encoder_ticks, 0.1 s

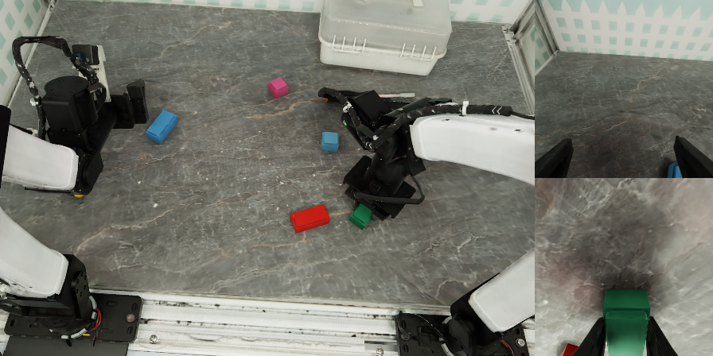R joints 32 93 51 -48 -1 70, 215 -165 18, -1 1 -100, -61 -79 0, 34. L joints 0 89 21 49 -1 -4, 391 308 97, 95 2 -32, 4 -100 5, 92. Camera -130 15 700, 50 0 -87, 6 -100 3
2412,3107,2633,1503,2038,2840,34,2048,3059,2290,2610,2040,2006,92

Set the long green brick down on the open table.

2413,3107,2632,1503,2039,2840,0,2048,3059,2290,2610,2040,2006,92
